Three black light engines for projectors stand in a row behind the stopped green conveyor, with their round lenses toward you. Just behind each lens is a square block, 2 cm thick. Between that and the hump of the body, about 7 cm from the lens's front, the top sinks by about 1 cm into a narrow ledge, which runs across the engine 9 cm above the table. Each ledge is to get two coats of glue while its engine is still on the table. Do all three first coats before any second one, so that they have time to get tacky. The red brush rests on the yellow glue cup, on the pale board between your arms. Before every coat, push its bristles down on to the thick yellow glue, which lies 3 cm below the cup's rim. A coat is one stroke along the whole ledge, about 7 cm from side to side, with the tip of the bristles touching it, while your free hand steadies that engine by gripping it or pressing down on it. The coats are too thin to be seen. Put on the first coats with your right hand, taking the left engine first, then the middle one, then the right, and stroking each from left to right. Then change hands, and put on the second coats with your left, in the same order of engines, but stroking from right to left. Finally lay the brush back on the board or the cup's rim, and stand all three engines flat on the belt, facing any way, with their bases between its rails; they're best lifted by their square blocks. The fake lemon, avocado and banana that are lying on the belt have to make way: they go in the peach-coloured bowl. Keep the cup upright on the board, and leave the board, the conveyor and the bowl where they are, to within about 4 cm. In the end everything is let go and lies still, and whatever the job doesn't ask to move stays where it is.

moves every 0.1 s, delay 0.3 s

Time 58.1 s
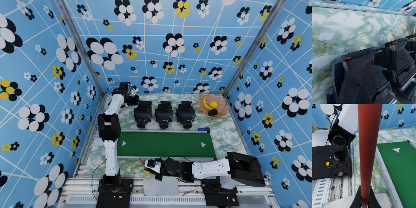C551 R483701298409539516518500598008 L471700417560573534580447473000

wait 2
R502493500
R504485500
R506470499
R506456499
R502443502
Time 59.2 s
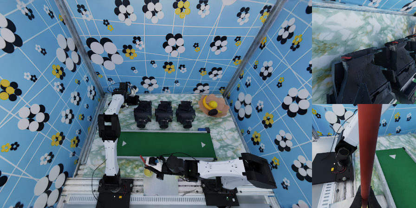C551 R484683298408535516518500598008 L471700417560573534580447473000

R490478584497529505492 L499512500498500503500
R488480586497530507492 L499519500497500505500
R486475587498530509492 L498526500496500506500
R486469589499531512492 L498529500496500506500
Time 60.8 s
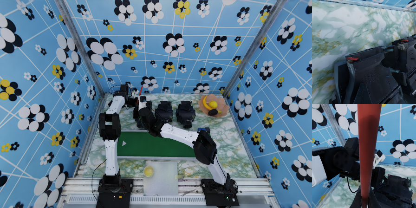C551 R469668389460514591590527535008 L471706417559574533581448472000

R505522508502503502492 L497523488491499505500
R504514507502503501493 L497523488491499505500
R504509507501502501492 L497523488491499505500
R504504507 L497523488491499505500
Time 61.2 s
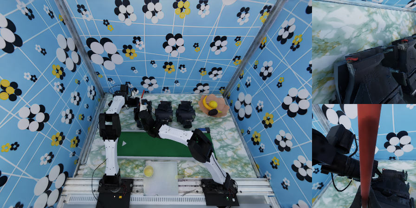C551 R469677391463515592591528532008 L471706417559574533581448472000

R504503507 L496523489491499505500
R504505507 L496523488491499505500
R504505507 L496523488491499505500
R503505505 L496523488491499505500
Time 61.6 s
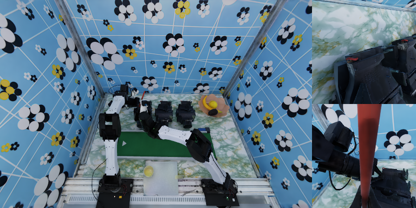C551 R469678391463514592590528532008 L471706417559574533581448472000

R502505503 L497523488491499505500
R502503503 L497523488491499505500
R502501503 L496523488491499505500
R502500502 L496523489491499505500
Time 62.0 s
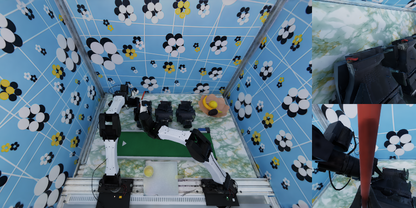C551 R469679391463514592591528532008 L471706417559574533581448472000

L496523488491499505500
L497523488491499505500
L497523488491499505500
L496523488491499505500
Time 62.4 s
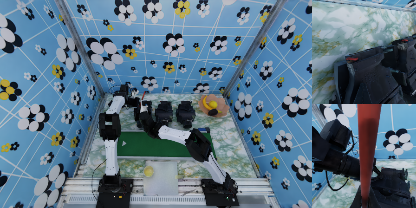C551 R470680392464514592591528531008 L471706417559574533581448472000

R499502500 L496523488491499505500
R499505502 L496523488491499505500
R499505502500501499492 L497523488491499505500
R500508503 L496523488491499505500
R500507503 L496523488491499505500
R500503503 L496523488491499505500
R500503504500501500493 L497523488491499505500
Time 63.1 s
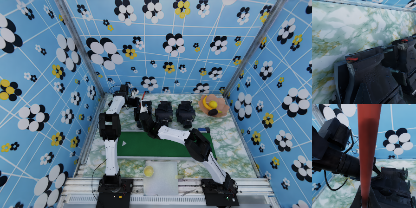C551 R470682393465514592591528530008 L471706417559574533581448472000

R500503504 L497523488491499505500
R500504504500501499493 L496523488491499505500
R500507505 L496523488491499505500
R500509506499501498493 L496523488491498505500
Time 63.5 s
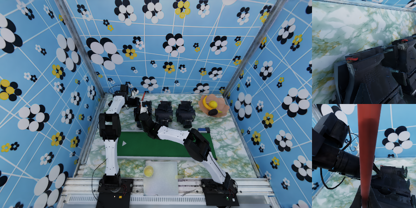C551 R470683393465514593591528530008 L471706417559574533581448472000

R500500500500500500493 L497523488491499505500
R500500500 L496523488491499505500
L496523489491498505500
L496523489491498505500
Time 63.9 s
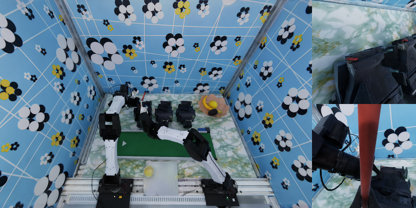C551 R469683393466514593591528530008 L471706417559574533581448472000

R500504500 L496523488491499505500
R500508500 L496523488491498505500
R502507500499500498492 L496523489491498505500
R505507500 L496523488491499505500
R510507500498501497493 L496523488491498505500
R515507500497501496492 L496523488491498505500
R520507500497502495493 L497523488491499505500
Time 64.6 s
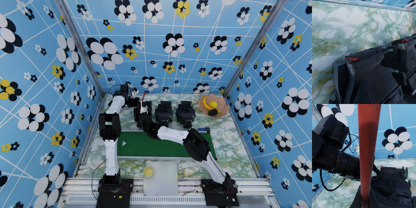C551 R470683393466513593591529530008 L471706417559574533581448472000

R525507500496502493493 L496523489491498505500
R528506500495503492493 L496523489491498505500
R530506501495503491493 L496523489491498505500
R530506501495504490492 L496523489491498505500
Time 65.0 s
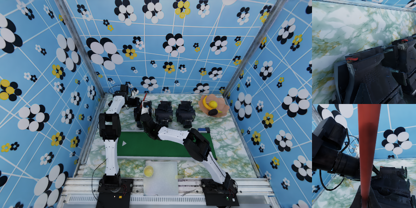C551 R472683393465512593590531530008 L471706417559574533581448472000

R531506501495504490493 L496523489491498505500
R531506500496504489492 L496523489491498505500
R532505500496504489492 L496523488491498505500
R532505500496504489492 L496523489491498505500
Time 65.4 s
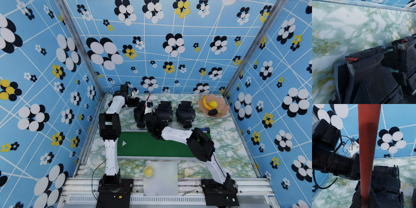C551 R478683393467514593591531528008 L471706417559574533581448472000

R531505500496505490492 L496523488491499505500
R529505500496504491492 L496523489491498505500
R527504500496504491492 L496523489491498505500
R524503500497504491492 L496523488491499505500
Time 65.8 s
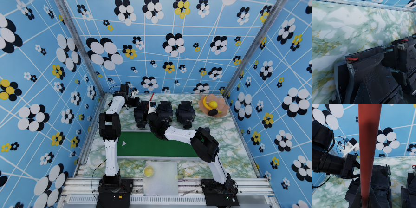C551 R484683393469516594592529525008 L471706417559574533581448472000

R521501500497504492492 L496523489491498505500
R518492499497503492492 L496523489491498505500
R516483499497503493492 L496523488491499505500
R514464499498502493492 L496516489492499503500
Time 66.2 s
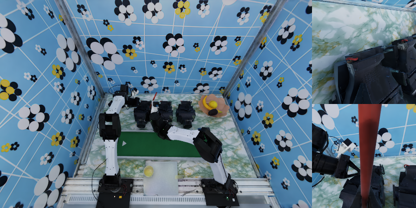C551 R488683393471517594593528523008 L471706417559574533581448472000

R509443498499501496492 L497508490494499502500
R503432478502493498492 L498499491496499500500
R502432458504486498492 L500490492497500497500
R501455434504477496492 L501481493499500496500
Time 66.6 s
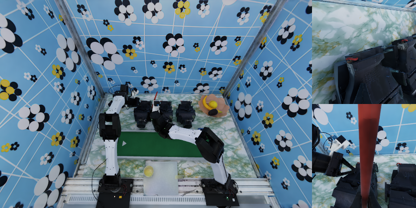C551 R491682394475523594595522520008 L471706417559574533581448472000

R493478418504470494492 L502472495501500494500
R485495409504465493493 L502463497504500493500
R482496408505464494493 L502455500506500491500
R484490409506463497493 L514450499507500492500
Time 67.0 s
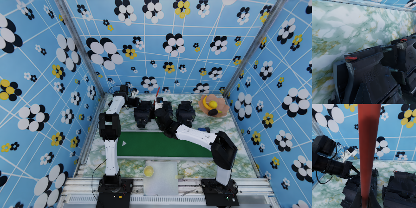C551 R494668380463521590592519534008 L471706417560573532580447472000

R486484409507463499493 L527449498508500492500
R487483409507463499493 L551456493507501495500
R487486408507463499493 L571465489506502497500
R488490407507463498493 L582473487504503499500
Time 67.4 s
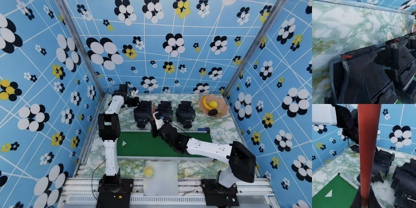C551 R491673352437526573577511563008 L472701416563570533577443473000

R490495407506464497493 L578478490504501500500
R492498410506465497493 L556485496504498502500
R494502412505466496493 L538491502503495504500
R497515431504473496493 L517496508503494504500
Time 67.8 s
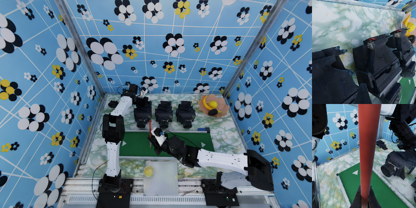C551 R488672325416524549552506585008 L497699409567569527574442466000

R499525447503479496493 L506499511503494504500
R501532468502486498493 L502497512504495502500
R499529481501491501493 L502496512504496501500
R497520488501494503493 L502493511504497500500
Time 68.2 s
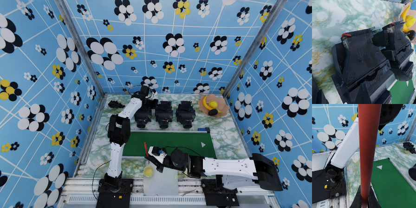C551 R486677304407528525527501596008 L507700406564572527577445468000

R496512490501495504493 L503493510504498500500
R496498490502495506493 L503493510504498500500
R496492490501495506493 L503493510504498500500
R497490490501495504493 L503492509504498499500
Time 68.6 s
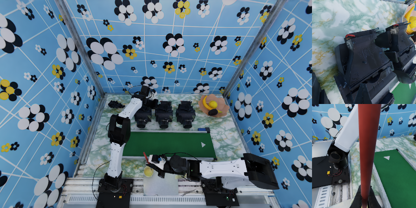C551 R487689301408532522523500597008 L506701407562573528578446469000

R497492491501495503493 L502491508503499499500
R498494491501496502493 L502493504
R498494491501496502493 L501495502
R498495492500496502493
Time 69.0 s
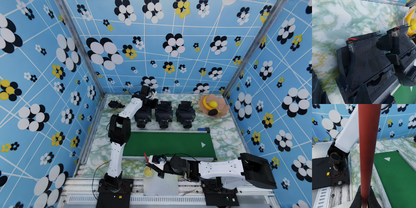C551 R486688301407529522522500597008 L506700409562573530579446469000

R499496494500497502493 L500502498
R500496497 L500502498
R500497499 L500502498
L500502498
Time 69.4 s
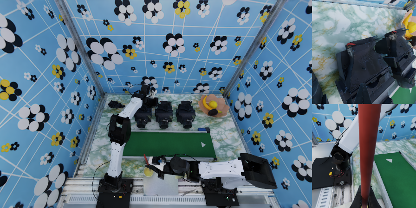C551 R486688299406528518519500598008 L506699410562572532578447468000

L500502498
L500502498
L500502498
L500502498
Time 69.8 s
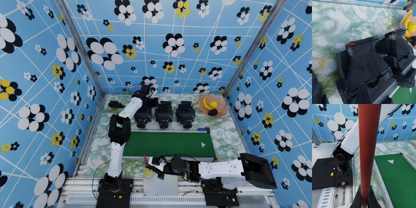C551 R486687299405527518518500598008 L506699410562572532578447468000

L500502498
L500502498
L500501498
L500502499
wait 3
R500504500500500499493
R499507501500501498493
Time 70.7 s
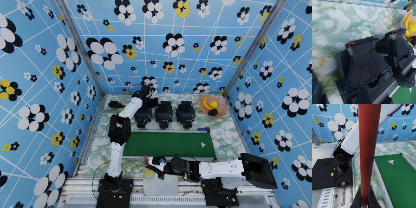C551 R486687299405527518518500598008 L506699410562572531578447469000

R499509501
R498511501500500497493
R497514501499500496493
R496516500499500495493
R496518501499500495493
R496517501499500495493
R496516501499500495493
R495515502499501495493
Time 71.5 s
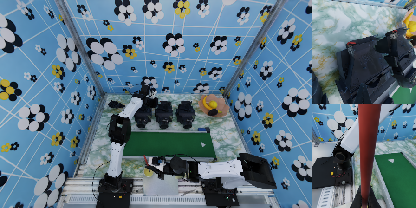C551 R485689299406529517518500598008 L506699410562572531578447469000

R495515502499501495493
R495515502499501495493
R494515502499500495493
R494514501499500496493
